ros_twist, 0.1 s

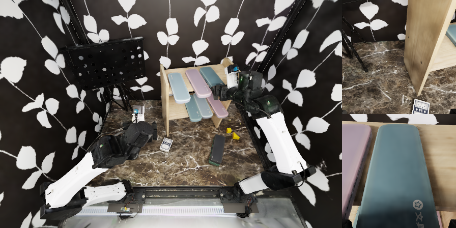R 387 -174 452, 88 22 -41, 24 -97 0, 88. L 215 188 389, 90 -7 -44, -7 -100 1, 88. Camera -138 79 887, 64 -2 -77, -1 -100 1

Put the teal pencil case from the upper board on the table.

right_twist: {linear: {x: 0.000, y: 0.000, z: 0.000}, angular: {x: 0.00, y: 0.00, z: 0.00}}
right_gripper: {position: 0.049}
left_twist: {linear: {x: 0.000, y: 0.000, z: 0.000}, angular: {x: 0.00, y: 0.00, z: 0.00}}
left_gripper: {position: 0.088}
